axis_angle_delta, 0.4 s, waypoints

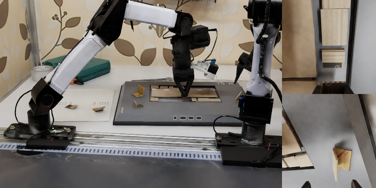R 259 -309 96, 12 35 -93, -31 -88 -37, 43. L 255 -115 64, 2 -10 -99, -100 -7 -2, 26. Camera -973 -93 534, 93 10 -37, 10 -99 0

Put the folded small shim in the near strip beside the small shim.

right position: 0.0 0.0 0.0; gripper: 4.4
left position: -0.4 -0.2 -2.4; rotation: 0.47 0.88 -0.04 2.4; gripper: 2.3
